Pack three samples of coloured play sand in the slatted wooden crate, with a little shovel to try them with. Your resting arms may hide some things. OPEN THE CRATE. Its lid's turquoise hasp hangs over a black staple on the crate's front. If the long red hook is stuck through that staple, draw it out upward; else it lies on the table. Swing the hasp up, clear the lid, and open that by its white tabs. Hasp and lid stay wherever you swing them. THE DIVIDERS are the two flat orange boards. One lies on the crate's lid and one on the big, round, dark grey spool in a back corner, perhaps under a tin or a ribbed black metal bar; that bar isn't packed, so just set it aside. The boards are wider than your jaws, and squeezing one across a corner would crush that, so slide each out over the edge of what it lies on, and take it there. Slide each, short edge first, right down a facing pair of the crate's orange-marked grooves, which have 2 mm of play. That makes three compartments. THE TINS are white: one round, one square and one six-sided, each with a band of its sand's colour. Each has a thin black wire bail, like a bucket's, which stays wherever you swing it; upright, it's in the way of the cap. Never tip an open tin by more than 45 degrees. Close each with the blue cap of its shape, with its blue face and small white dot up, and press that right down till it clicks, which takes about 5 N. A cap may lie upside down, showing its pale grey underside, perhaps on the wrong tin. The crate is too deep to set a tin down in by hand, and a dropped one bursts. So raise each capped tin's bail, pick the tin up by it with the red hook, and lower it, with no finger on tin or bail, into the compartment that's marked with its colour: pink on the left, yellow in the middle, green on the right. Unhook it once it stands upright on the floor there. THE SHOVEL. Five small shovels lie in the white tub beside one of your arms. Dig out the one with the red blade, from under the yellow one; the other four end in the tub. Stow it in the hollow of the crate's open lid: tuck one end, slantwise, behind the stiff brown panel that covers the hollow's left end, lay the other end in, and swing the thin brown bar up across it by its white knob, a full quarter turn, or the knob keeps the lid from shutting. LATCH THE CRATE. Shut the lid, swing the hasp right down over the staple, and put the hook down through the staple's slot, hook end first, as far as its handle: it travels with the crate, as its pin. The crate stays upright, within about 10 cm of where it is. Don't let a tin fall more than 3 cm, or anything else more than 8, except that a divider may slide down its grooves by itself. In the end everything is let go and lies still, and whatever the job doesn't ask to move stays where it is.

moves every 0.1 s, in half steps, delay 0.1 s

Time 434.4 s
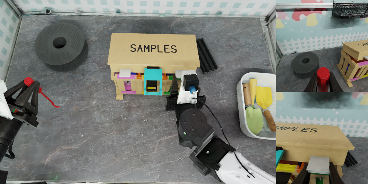C570 R531632310499515599600496502033 L433610297529513595596500471018

R507600482473494487500
R507598482475494487500
R507596482475494487500
R507594484475494487500
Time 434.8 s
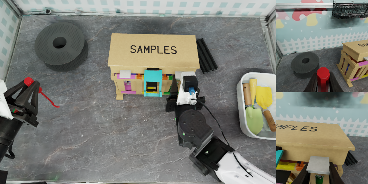C570 R531633310499516599600496502033 L433610297529513595596500471018

R507592484475494487500
R505592484475494489500
R507590484475494489500
R507590484475494489500
R505584484477494489519
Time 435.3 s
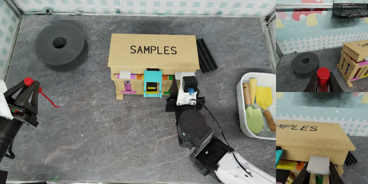C570 R531633310499516599600496502033 L433610297529513595596500471018

R505576486480494491519
R504544492492498500513
R502500500509500514500
R504494490509500516500
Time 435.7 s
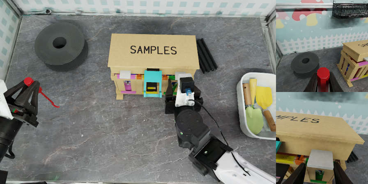C570 R531636309497520598600494504051 L433610297529513595596500471018

R503498478507500512500
R507506470500500508500
R508510466
R509514468
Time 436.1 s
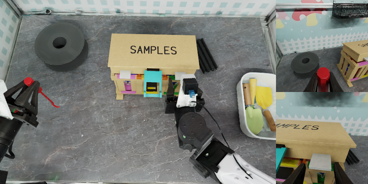C570 R531631307496514599600500504051 L433610297529513595596500471018

R509526470
R509532470494500498500
R509534470492500496500
R509532474492500496500
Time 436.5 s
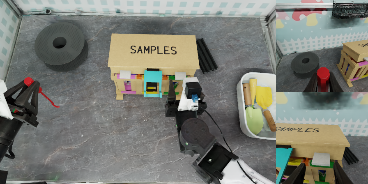C570 R531630304496514599600500504051 L433610297529513595596500471018

R509532480494500498500
R509534486494500498500
R507536488494498498500
R505534488494498498500
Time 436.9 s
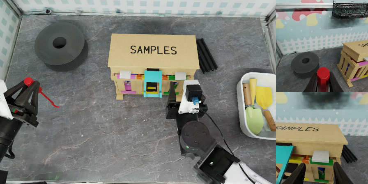C570 R531630304497514599600500503051 L433610297529513595596500471018

R505534488494498498500
R504526490
R500512494
R498502498
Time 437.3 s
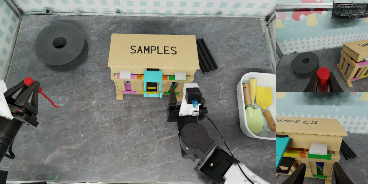C570 R532635302497517598600498503051 L433610297529513595596500471018

hold
hold
hold
R500478498496500500500
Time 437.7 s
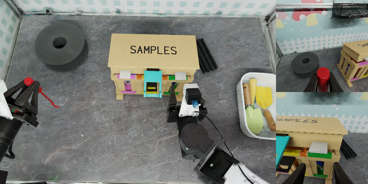C570 R532635302497517598600498504051 L433610297529513595596500471018

R500458498490500500500
R500460498492500500500
R496472502494500500500
R498506500492500494500
